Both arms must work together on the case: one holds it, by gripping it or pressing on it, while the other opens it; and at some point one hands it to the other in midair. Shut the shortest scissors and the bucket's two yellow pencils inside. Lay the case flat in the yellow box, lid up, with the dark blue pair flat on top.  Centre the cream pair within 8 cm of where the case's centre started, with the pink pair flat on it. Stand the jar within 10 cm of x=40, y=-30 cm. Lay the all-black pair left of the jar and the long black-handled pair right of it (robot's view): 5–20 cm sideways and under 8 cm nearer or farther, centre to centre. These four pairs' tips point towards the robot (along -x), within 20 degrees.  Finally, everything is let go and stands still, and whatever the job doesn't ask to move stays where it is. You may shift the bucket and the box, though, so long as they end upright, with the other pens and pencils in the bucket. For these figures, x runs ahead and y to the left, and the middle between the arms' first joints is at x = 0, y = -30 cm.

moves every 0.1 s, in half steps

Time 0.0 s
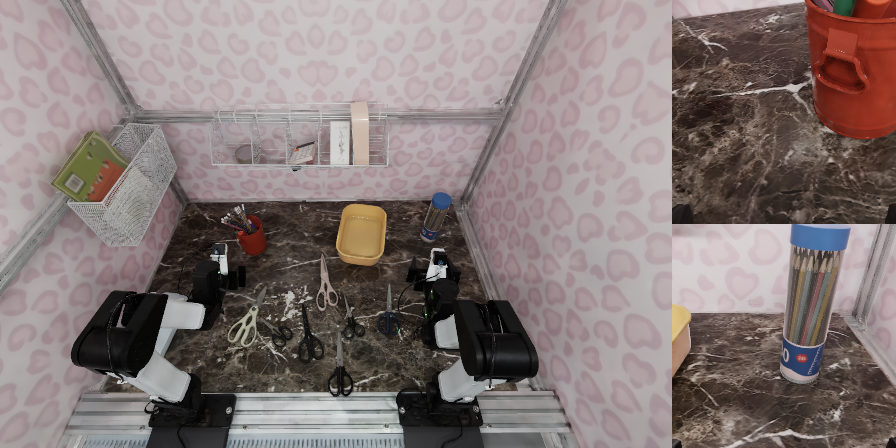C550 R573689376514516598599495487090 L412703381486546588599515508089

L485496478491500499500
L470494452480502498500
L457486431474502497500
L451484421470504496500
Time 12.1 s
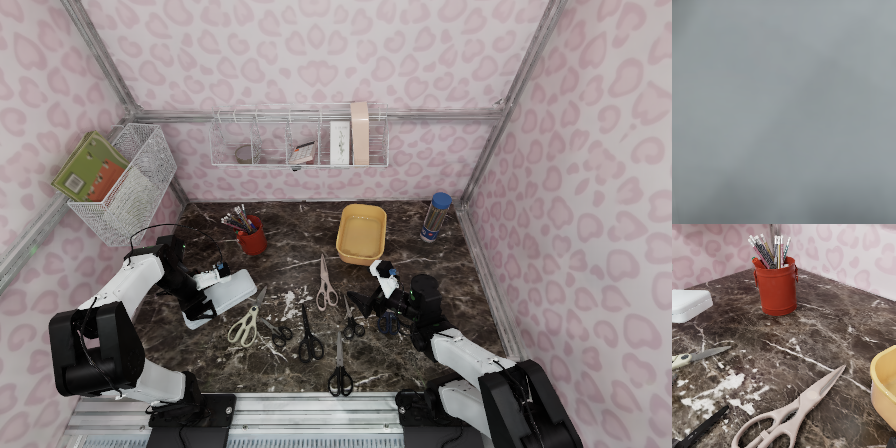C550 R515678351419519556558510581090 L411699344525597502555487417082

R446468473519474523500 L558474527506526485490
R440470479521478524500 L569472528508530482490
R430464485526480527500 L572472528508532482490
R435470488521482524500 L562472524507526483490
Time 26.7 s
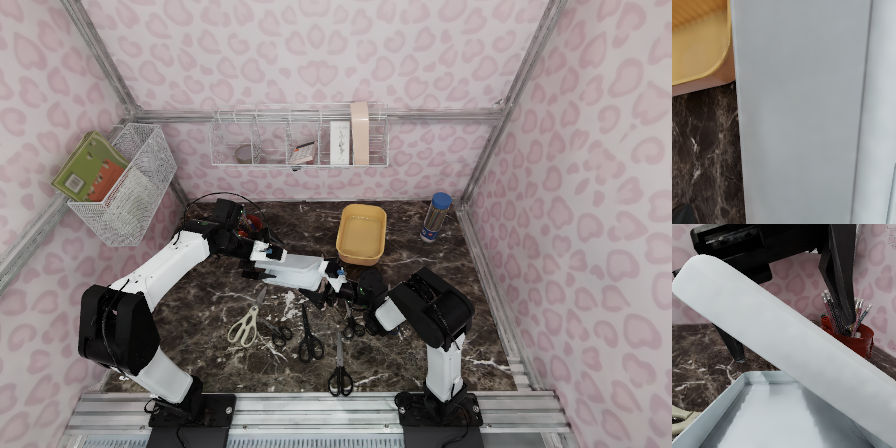C550 R481681358407499537537491593086 L461677369565574518480539410088

L509470568
L506468566
L507474564
R498500496 L506482561
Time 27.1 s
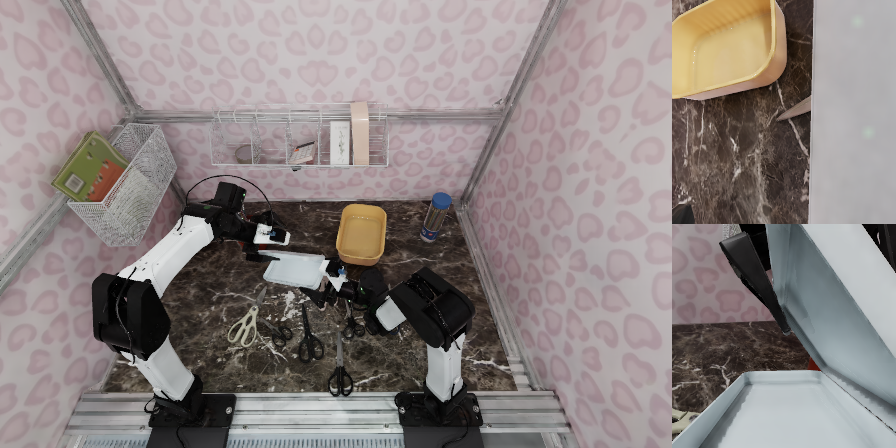C550 R482681359408499538538491592086 L463670379566572522481544412088

R498500496 L507490560493500500500
R498500496 L508496558492500502500
L512502555492500502500
L515508550492500502500
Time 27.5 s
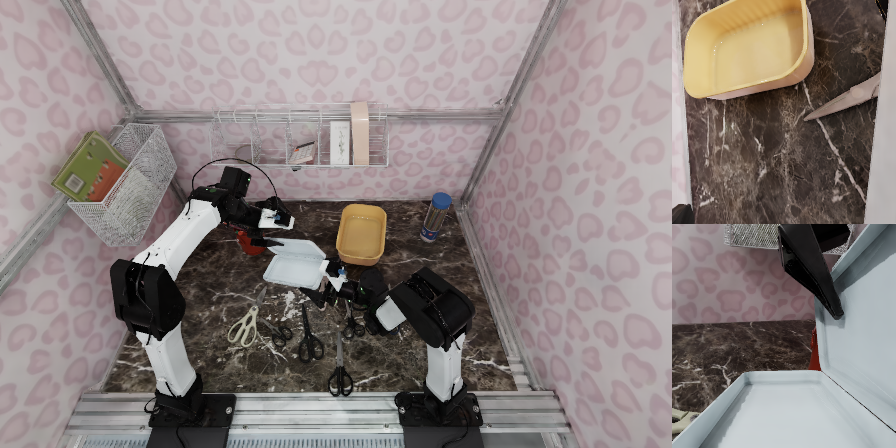C550 R481681358408499538538491592086 L465666388566572522481544412088

L512512544492498502500
L510514538493498500500
L507516525495500501500
L504516516495500501500
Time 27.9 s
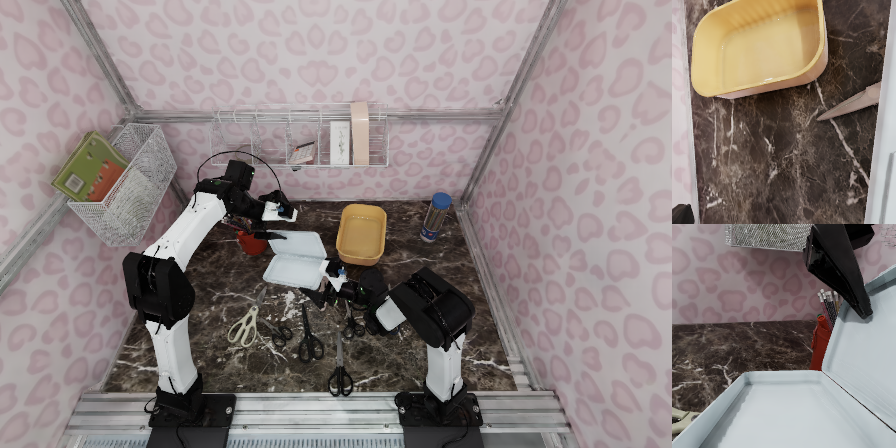C550 R481681358407499538538491592086 L467666393566572521482543411088

L503516511
L503516511
L496514500
L490512490
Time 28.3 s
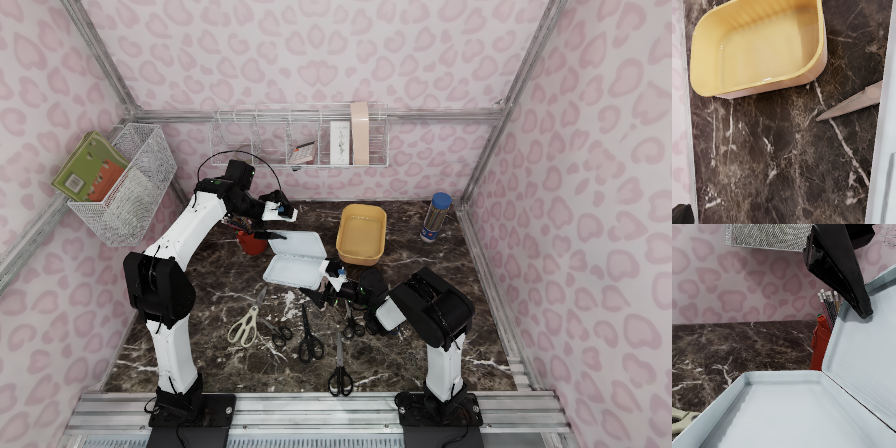C550 R481681358407499538538491592086 L467666393566572521482542411088

L481506473
L471498458
L467466458
R504500505 L465442468511500497500
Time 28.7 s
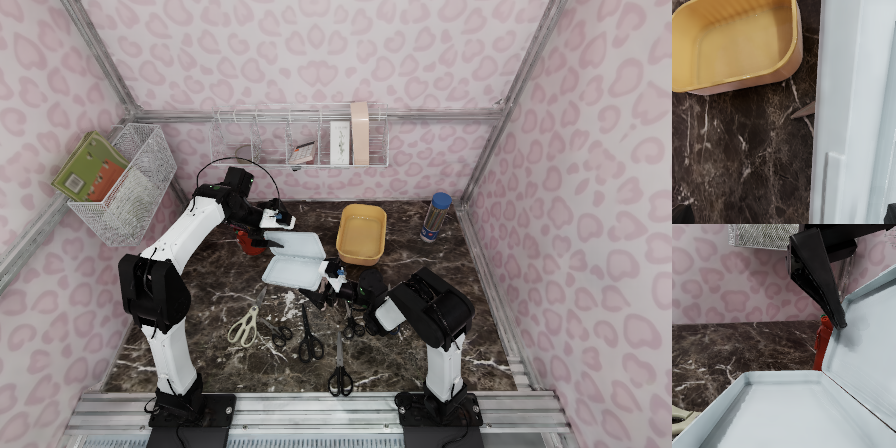C550 R481681358407499537537491593086 L464668388565574518482538409088

R504500505 L466438478511500497500
R502500504 L471454479508500498500
R502500504 L480474482
R502500504 L485478482
